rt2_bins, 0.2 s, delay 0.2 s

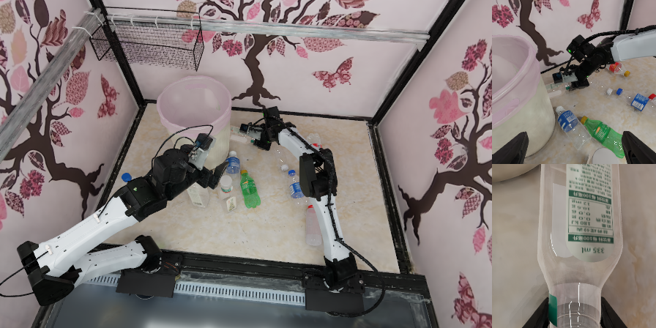R 551 -17 29, 41 42 -81, 91 -20 36, 40. L 255 108 309, 81 -46 -37, -52 -85 -9, 84. Camera -156 -14 935, 54 3 -84, 9 -100 2

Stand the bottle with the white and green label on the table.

0 128 128 128 128 128 128 255 128 128 129 128 128 129 14
